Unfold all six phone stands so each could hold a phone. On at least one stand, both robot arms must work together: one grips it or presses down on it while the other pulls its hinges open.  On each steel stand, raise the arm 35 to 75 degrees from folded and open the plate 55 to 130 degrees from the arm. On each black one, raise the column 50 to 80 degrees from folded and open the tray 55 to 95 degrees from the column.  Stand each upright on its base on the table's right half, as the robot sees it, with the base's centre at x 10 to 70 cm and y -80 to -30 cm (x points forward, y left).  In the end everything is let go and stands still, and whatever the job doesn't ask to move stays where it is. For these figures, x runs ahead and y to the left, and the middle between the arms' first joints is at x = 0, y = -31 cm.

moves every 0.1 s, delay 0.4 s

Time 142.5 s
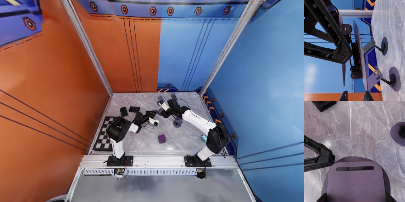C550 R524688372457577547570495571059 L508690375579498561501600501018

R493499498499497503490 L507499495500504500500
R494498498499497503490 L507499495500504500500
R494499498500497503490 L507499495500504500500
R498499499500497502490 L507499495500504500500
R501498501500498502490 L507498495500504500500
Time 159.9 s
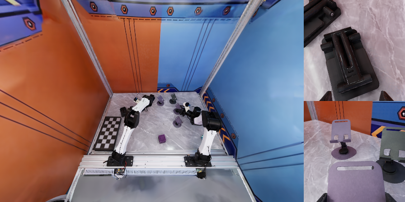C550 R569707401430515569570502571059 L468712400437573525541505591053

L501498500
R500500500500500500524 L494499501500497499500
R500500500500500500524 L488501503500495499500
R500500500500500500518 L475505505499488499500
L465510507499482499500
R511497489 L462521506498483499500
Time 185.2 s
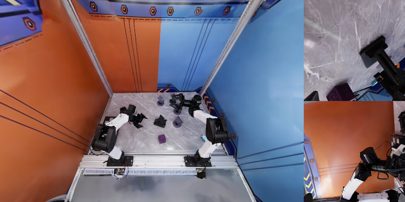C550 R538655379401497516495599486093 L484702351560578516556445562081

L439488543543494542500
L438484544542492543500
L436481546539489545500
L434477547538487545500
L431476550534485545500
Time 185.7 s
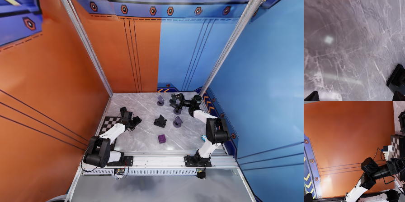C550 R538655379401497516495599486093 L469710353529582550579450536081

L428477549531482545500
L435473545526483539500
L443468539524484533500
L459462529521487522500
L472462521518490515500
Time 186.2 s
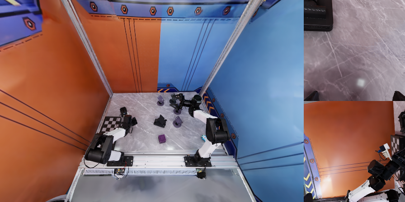C550 R538655379401497516495599486093 L447720365484566573594488532081

L481465515515492509500
L484470512512493507500
L485475509510494505500
L486477508509494505500
L488479507508494504500
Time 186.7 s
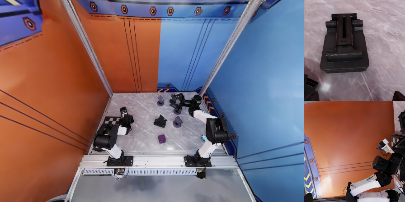C550 R538655379401497516495599486093 L438718372467552579593502537081

L492483506507496503500
L496487505505497501500
L498491504503499500500
L500495502
L501498500
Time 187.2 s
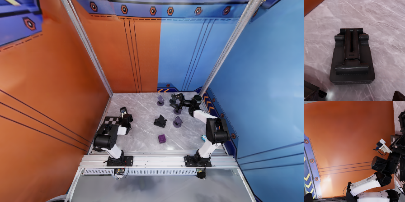C550 R538655379401497516495599486093 L435715374462546580591504541081

hold
hold
L501502499
L501503499
L501503499
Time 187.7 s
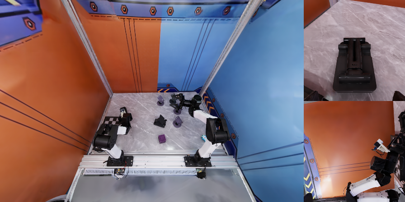C550 R538655379401497516495599486093 L434712375460544581590503543081

L501503499
L501503499
L501502499
L501502499
L501502499
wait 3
L497506506
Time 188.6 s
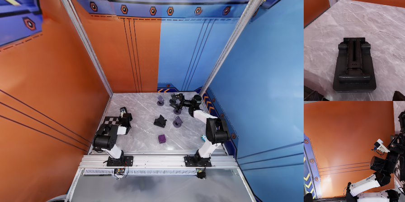C550 R538655379401497516495599486093 L434713375461544581591504542081

L494511512
L489517523
L488520532
L491513531
L494514523
L499514510
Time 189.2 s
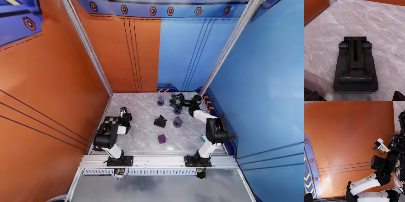C550 R538655379401497516495599486093 L432716377460546580590503543081

L501514504
L502514500
L502514500
L502514500
L502514499497501500500
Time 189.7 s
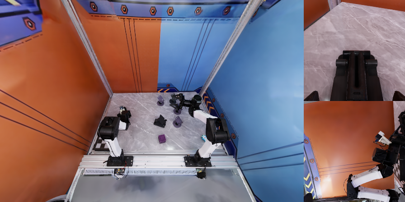C550 R538655379401497516495599486093 L429716386459542581590502544081

L501514497496500499500
L501514495496500499500
L501514495495500499500
L501514494495500499500
L501514494495500499511
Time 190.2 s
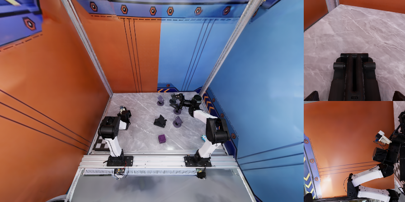C550 R538655379401497516495599486093 L429716388460540583590503543081

L501515494495500499511
L500515494495499499506
L499515493494499499500
L504509481494499500500
L510502468494499499500
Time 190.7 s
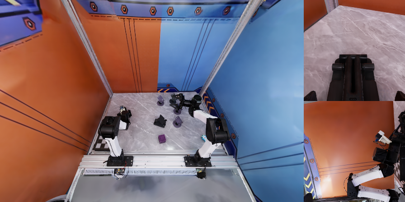C550 R538655379401497516495599486093 L429716388461539583591502542092

L513495459494499499500
L514487458495498500500
L507487473498497501500
L501488486500496501500
L496488496503496501500
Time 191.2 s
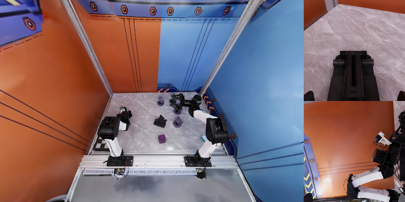C550 R538655379401497516495599486093 L432716382462542582591502541092

L496487498504497501500
L496487499504497501500
L497487499504497501500
L497487499504497501500
L498487501504498501500
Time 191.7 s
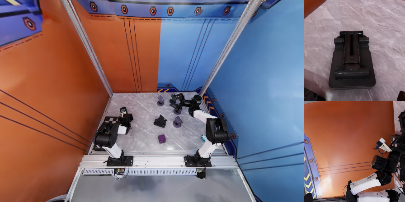C550 R538655379401497516495599486093 L435716375463547580592504540092

L499490502504499501500
L500494502
L501497502
L502497502
L502497502
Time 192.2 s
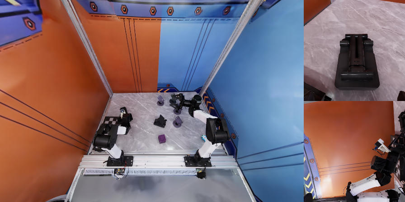C550 R538655379401497516495599486093 L433713375460545580590504543092

L501499501
hold
hold
hold
hold
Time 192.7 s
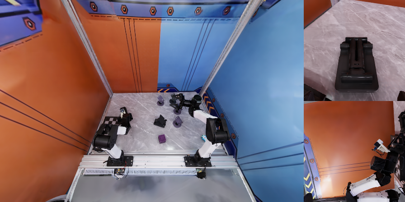C550 R538655379401497516495599486093 L434713375460544580590503543092

hold
L498507506499501500493
L496512513499501500493
L493518523499501500495
L490518533
L491511532
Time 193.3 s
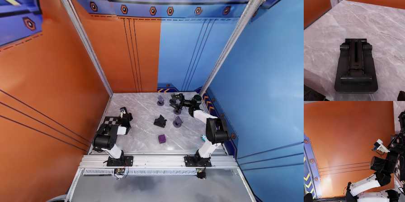C550 R538655379401497516495599486093 L434713375460543581590503543087

L494514524499503498500
L498514512497503498500
L501514506496503498500
L502514501495503498500
L502514501495502497500
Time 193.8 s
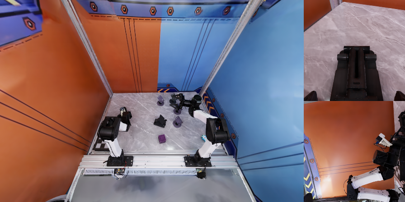C550 R538655379401497516495599486093 L430716385458540581589504545085

L502515500495502497500
L502514500495502497500
L502514500495502498500
L502514498495502498500
L502514496495501498500
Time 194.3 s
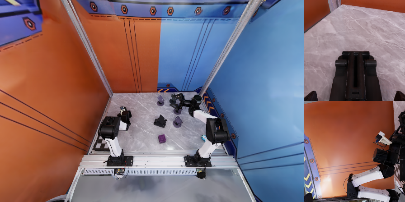C550 R538655379401497516495599486093 L429716386458539582590504544085

L502514496495501498500
L502514495495501498500
L502514496495501498507
L502514496495501498507
L501514495495500499505
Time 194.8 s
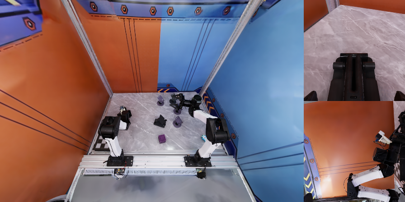C550 R538655379401497516495599486093 L429716387459540582590503543085

L500514494495500499500
L505508481495500499500
L510502469495500499500
L514495460495499499500
L514486459496498500500
L508487473498498500500
L500487485500496501500
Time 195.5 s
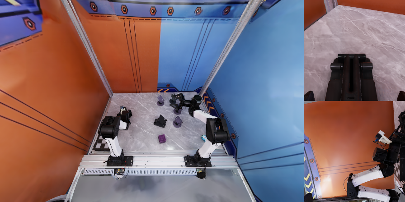C550 R538655379401497516495599486093 L430716386461540583591502542092

L496487496503496502500
L495483500505496502500
L494480502507496502500
L495479502508496502500
L495479503508496502500
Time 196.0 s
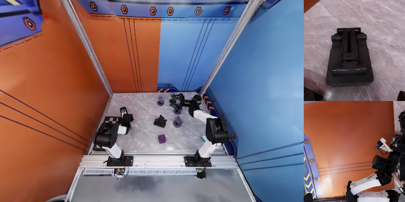C550 R538655379401497516495599486093 L436718374465550579592504538092

L496482503507497502500
L497487503505498501500
L500493502503500501500
L502497502
L502500501
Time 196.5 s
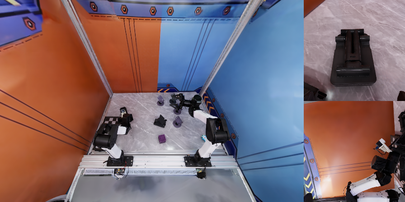C550 R538655379401497516495599486093 L434714374461546580591504542092

L502501500
L502502500
L502502500
L502502500
L502502500
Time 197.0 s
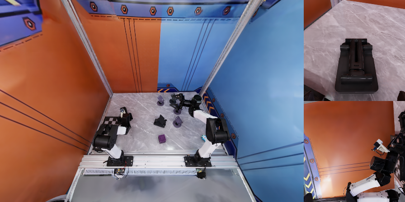C550 R538655379401497516495599486093 L433712375460543581590503543092

L502502500
L502502500
L502502500
hold
hold
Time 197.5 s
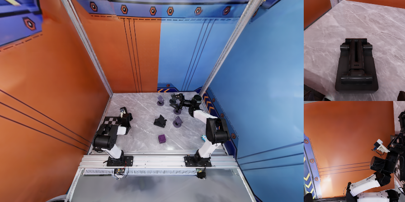C550 R538655379401497516495599486093 L434712375460543581590504543092

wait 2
L497507506500499500493
L494512512500499500493
L490517523500500500495
L487515533
L486505534504499499500
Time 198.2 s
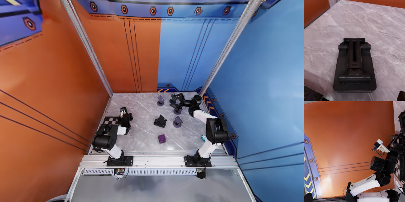C550 R538655379401497516495599486093 L434713375461543581591503542089

L487500529504499500500
L491496518504499500500
L494496512503499500500
L495497507
L495497506
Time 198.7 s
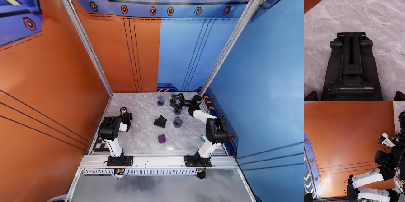C550 R538655379401497516495599486093 L432721383462546580591504541085

L494497506
L495497506
L495498505
L496498503
L497498502
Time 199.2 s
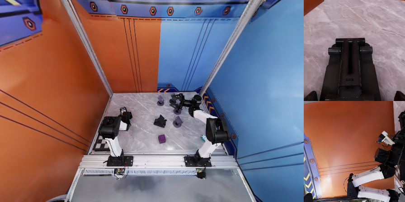C550 R538655379401497516495599486093 L431720385462545581591504541085

L497498501
L498498501
hold
hold
hold
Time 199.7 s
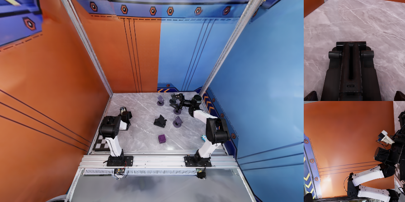C550 R538655379401497516495599486093 L430720386462545581591503541085

R489501494499504501500 L500499500500500500460
R478502489498508502500 L499499500500500500460
R464504481497516502500 L500500499500500500467
R454499476498522502500 L501501499500500500484
R454496478499528499500 L502487498500500500485
R460497485499532497500 L503473498500500500485
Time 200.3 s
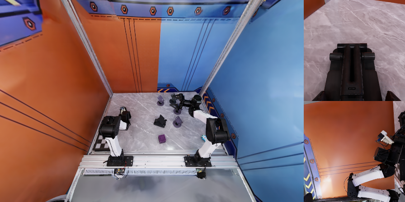C550 R537657378402497518494599484093 L430720386461544581591503542048

R466503492498535494500 L518453489502501490490
R471510495497536491500 L532436483506501480490
R474514496497535488500 L549431475509501467490
R477515496498534486500 L560442468509502458490
R484512499500530487500 L565458462506503451490
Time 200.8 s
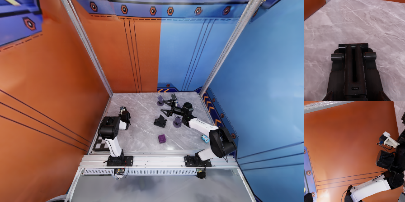C550 R514656364408499538492598484093 L430716385461546580591503542048

R489503502502526490500 L567467459504504446490
R500498508503519494500 L567468457504504443490
R506500511502514496500 L567466457505503441490
R508503510501509497500 L566465457505502442490
R505501506501506498500 L565465457505502443490
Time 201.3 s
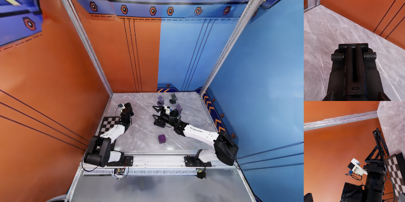C550 R498661357423512562502599483093 L452687375485543589583456535048

R503499504501504499500 L559464459504500447490
R502499503501503499500 L553461462504498451490
R501498502 L538462471504496460490
R500498501 L526459480505494467490
L509463492505493476490
